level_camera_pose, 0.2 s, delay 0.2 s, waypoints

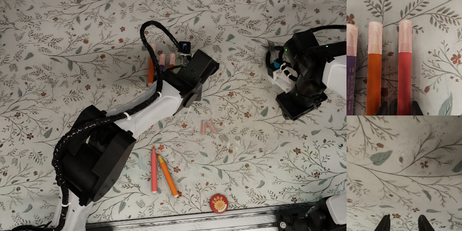R 303 781 249, 6 99 -12, 88 0 48, 30. L 18 830 350, 0 88 48, 100 4 -6, 29. Camera 849, -1 96 30, 100 1 0
R576695312506599488588500548030 L505707337500588548600504494029

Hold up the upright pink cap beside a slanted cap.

R571695312507599488588500548028 L502695327503586552600501494030
